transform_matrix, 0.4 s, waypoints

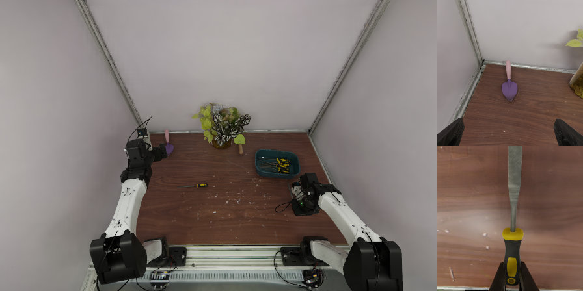R 169 -307 61, 6 1 -100, 4 -100 0, 14. L 400 365 275, 89 13 -44, 14 -99 0, 93. Camera -126 50 897, 65 1 -76, 0 -100 -2
right matrix: 0.997 0.042 0.057 0.169 0.041 -0.999 0.007 -0.307 0.058 -0.004 -0.998 0.061; gripper: 0.014
left matrix: 0.432 0.144 0.890 0.400 0.067 -0.990 0.127 0.365 0.899 0.005 -0.437 0.275; gripper: 0.093

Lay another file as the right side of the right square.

right matrix: 0.999 0.015 0.047 0.164 0.015 -1.000 -0.004 -0.307 0.047 0.004 -0.999 0.035; gripper: 0.000
left matrix: 0.433 0.144 0.890 0.400 0.067 -0.990 0.127 0.365 0.899 0.005 -0.438 0.275
